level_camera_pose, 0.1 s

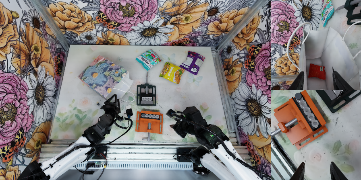R 219 779 100, -36 89 28, 61 0 79, 41. L -97 745 226, 23 27 94, 19 93 -31, 45. Camera 912, 1 94 35, 100 -1 0
R555695275464589528561500579041 L476686306523527594519593469045

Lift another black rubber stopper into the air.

R555695275464589528561500579042 L475680308531513594520596480046
